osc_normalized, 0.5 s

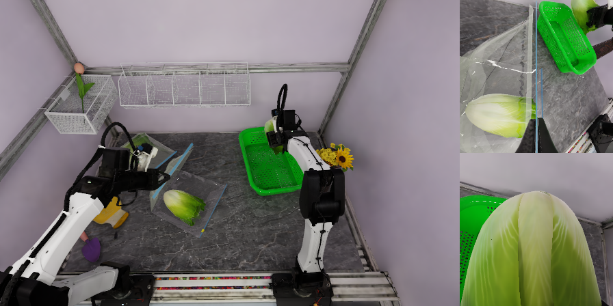R 552 -282 181, 71 -4 -70, 16 -96 22, 69. L 295 158 250, 49 -61 -62, -35 -79 50, 3. Camera -127 -65 894, 63 0 -77, -1 -100 -1

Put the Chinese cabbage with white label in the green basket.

[0.060, -0.062, -0.438, 0.000, -0.001, -0.003, 0.37, 0.000, 0.000, 0.000, 0.000, 0.000, 0.000, 1.00]
